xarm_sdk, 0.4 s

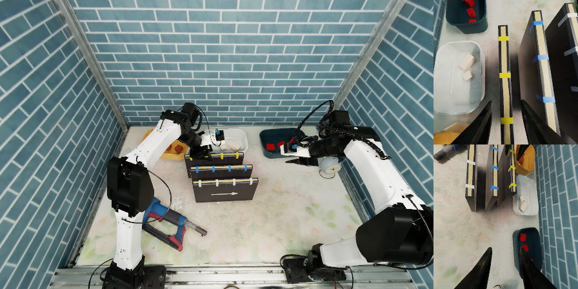R 332 -247 237, 36 55 -75, 90 -2 43, 44. L 398 41 173, 1 -57 -82, -100 1 -2, 45. Camera -74 39 800, 64 -3 -77, -5 -100 1
right.set_servo_cartesian([332.5, -246.9, 236.9, 150.4, -30.5, 105.0])
right.set_gripper_position(404)
left.set_servo_cartesian([397.7, 40.7, 172.7, -178.7, -34.4, -91.4])
left.set_gripper_position(412)

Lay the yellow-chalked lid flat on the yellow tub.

right.set_gripper_position(401)
left.set_servo_cartesian([399.1, 24.3, 135.3, -179.2, -33.7, -90.7])
left.set_gripper_position(401)
